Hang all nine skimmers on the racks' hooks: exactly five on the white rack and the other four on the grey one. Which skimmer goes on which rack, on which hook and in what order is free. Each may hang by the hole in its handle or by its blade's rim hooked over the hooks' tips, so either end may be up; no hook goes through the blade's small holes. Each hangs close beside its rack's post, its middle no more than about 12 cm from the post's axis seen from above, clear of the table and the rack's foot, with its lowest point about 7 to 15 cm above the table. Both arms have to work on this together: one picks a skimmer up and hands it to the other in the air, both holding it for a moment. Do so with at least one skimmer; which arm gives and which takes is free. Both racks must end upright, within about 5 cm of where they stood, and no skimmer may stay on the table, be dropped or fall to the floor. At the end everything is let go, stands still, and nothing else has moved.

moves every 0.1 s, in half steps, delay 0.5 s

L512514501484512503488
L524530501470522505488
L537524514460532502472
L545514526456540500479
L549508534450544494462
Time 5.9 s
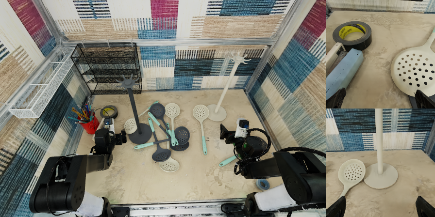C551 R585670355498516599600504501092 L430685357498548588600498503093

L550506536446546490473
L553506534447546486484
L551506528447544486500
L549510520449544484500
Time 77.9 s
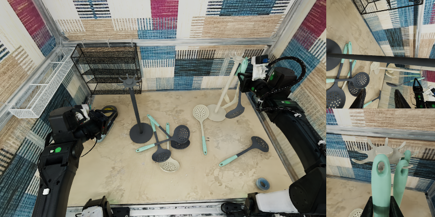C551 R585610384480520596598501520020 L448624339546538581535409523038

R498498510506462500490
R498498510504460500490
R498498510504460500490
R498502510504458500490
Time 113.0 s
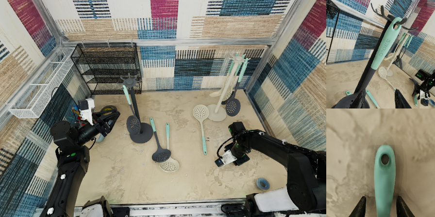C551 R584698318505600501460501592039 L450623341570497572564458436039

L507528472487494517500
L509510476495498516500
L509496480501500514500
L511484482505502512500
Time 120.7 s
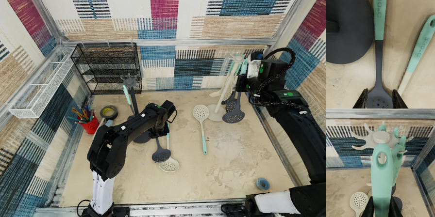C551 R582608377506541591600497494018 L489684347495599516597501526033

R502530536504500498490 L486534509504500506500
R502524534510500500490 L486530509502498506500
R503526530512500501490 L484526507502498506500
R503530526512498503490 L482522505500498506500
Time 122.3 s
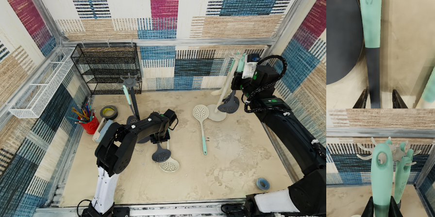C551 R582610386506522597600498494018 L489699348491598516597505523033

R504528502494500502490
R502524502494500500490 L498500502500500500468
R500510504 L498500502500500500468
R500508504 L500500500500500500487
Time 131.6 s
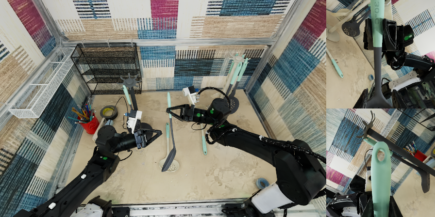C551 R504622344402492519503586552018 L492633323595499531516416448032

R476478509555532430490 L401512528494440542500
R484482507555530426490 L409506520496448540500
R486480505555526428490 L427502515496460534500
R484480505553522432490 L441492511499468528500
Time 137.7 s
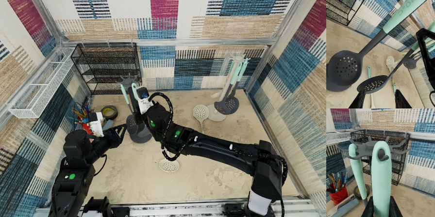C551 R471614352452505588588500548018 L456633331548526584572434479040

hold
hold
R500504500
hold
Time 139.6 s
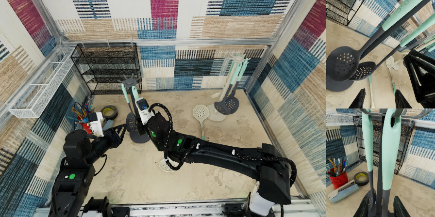C551 R474624344451514586586493550032 L456633331548526584572434479040

R630616504437516471500
R630608496437518477500
R630602492435524483500
R631600488435528487500
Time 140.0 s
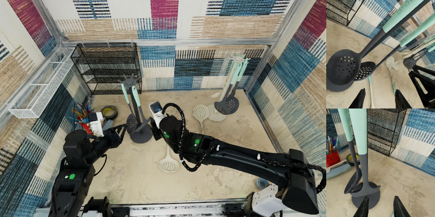C551 R490633343458534584587488548032 L456633331548526584572434479040

R629598484432534491500
R627600482432538491500
R623602481432542493500
R619600483434546495500
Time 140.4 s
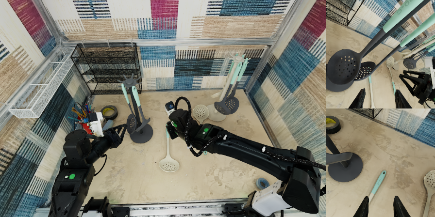C551 R509650348474563573589488543032 L456633331548526584572434479040

R607580487442546499500
R595564490448546502500
R578548495460540502500
R568540497468534503500
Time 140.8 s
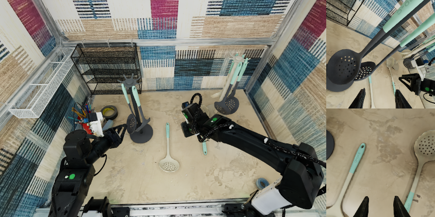C551 R529665350489584554596494529032 L456633331548526584572434479040

R544522492478522501500
R522506491486512501500
R506494492492506502500
R502490494494504502500
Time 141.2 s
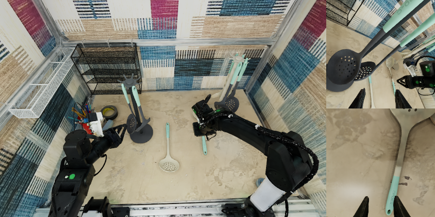C551 R547680351501596529600497506032 L456633331548526584572434479040

R502492492494504500500
R504492492494504500500
R504496492
R504500494
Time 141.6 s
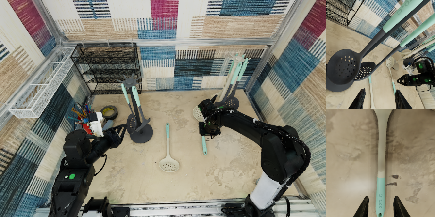C551 R554685351503598520600498495032 L456633331548526584572434479040

R502500496
hold
hold
hold
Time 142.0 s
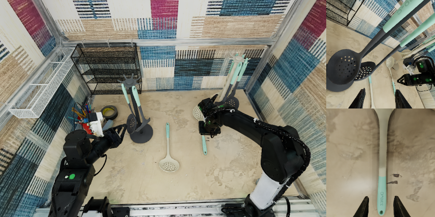C551 R553683351503598519600499494032 L456633331548526584572434479040

hold
R497512518510502500500
R494524536518504499500
R496544534516502499500
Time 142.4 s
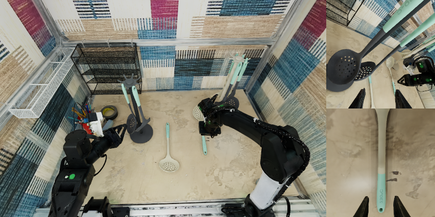C551 R554683350503599517600498493032 L456633331548526584572434479040

R503558520510502496500
R508558508504502494500
R508548506504502494500
R508536508504502496500
R510532506
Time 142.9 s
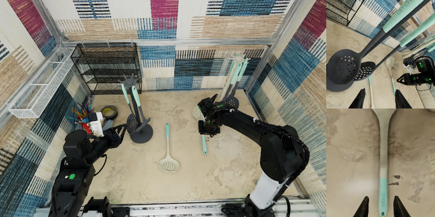C551 R553684353502598521600499493032 L456633331548526584572434479040

R510530504
R508526500
R510526498500500496500
R510526496
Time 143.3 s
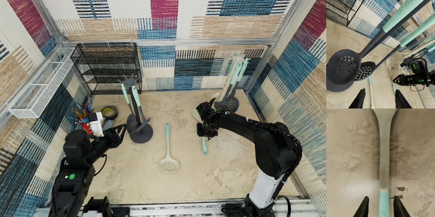C551 R553692354503598521600499492032 L456633331548526584572434479040

R512528495498500494500
R512524493498500494500
R512518495
R512512497
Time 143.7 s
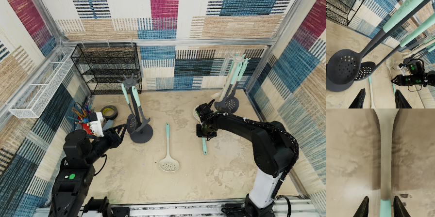C551 R553695355503598522600499492032 L456633331548526584572434479040

R512510497
R512510497
R512510497
R510510496
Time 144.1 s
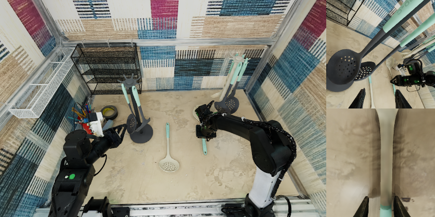C551 R553697354503598521600498492032 L456633331548526584572434479040

R508506498
R504502500500500498468
R502500502500500500468
R500500500500500500485
R500500500500500500485
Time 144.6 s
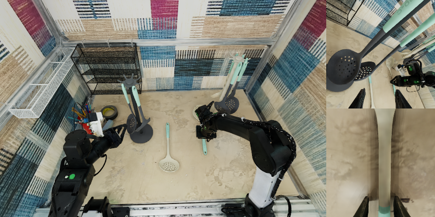C551 R554698354504598521600497492032 L456633331548526584572434479040

R500500500500500500486
hold
hold
hold
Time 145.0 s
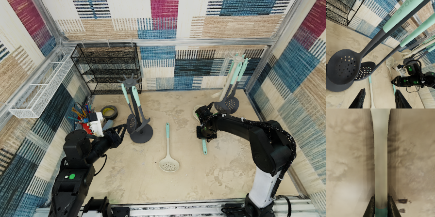C551 R554699354506598521600496491015 L456633331548526584572434479040

hold
R505486486494498498490 L514480501520510505505
R509472474486498495490 L530460499538520510505
R493438468482488503490 L544452492557532517511
R478406465479480511490 L559460483565540523509
R439390477485458527490 L565466469575544527515
R406378490492440542490 L570464461583546530511
R385394485496426554490 L568464451589542530507
R377414473493420558490 L566464447593540530500
R370428452489420566490 L565464439595536528500
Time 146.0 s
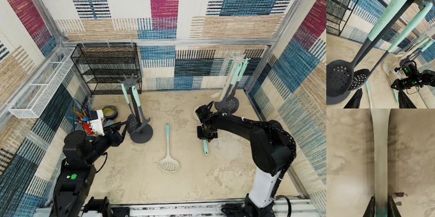C551 R555697352507599515600494494015 L459628332553514584573441464050

R360428442489422574490 L563464435597532528500
R366420442479456573490 L559476431593528524500
R375414440467488567490 L553484428591526522500
R400402448456524552490 L550502448571516517500
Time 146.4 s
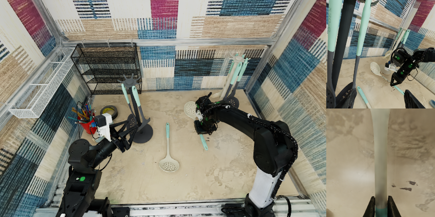C551 R545684352488599510598510517015 L468625327568493573568469434064

R424396453448548542490 L549512470555506514500
R440392453440562533490 L563508481536508512500
R448382452437568531490 L568502491522508507500
R442364447432564533490 L546498496512504505500
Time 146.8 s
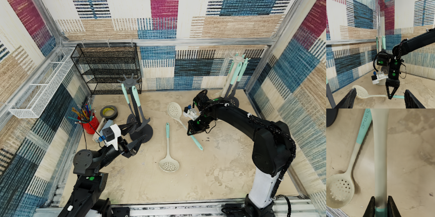C551 R529676346459591496582538542015 L478620319581474553556509418064

R434352443428560539490 L520494505508498502500
R431350439422552539490 L500496508506494500500
R431348435418546540490 L498500508502494500500
R435348435418540536490 L498502508
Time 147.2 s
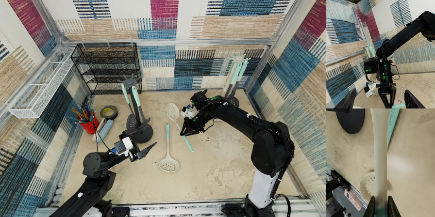C551 R520669342445582487582557511015 L488622314588469537546532417064

R441350435418536532490 L498504508
R449354440425530529490 L500504506
R455360442431524525490 L500506506
R464374448445514524490 L500506504
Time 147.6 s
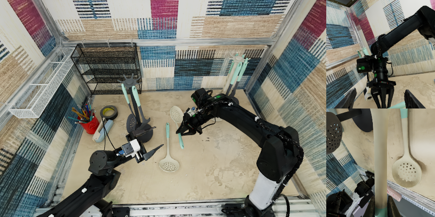C551 R513656336431570482571561467015 L493621313589469532543537417064

R470386455457508522490 L502506502
R480406463475502519490 L502504502
R487422469487498517490 L502504500
R491432474497496518490
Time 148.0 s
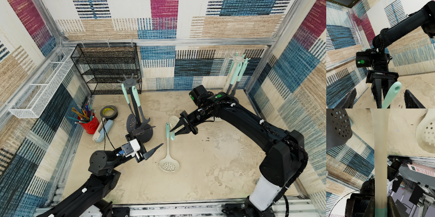C551 R506644330421555474556547431015 L492621314589468534545537419064

R493436476501496516490
R495438476503494516490
R495440474503494516490
R495446478503494516490
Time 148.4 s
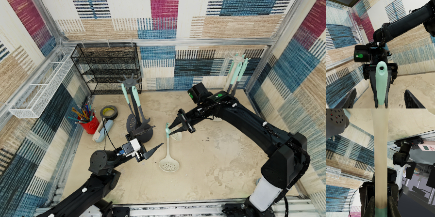C551 R502636327417547470548532418015 L492621314588468535545537419064

R497462484502496510490
R498482494502498506490
hold
R500508502
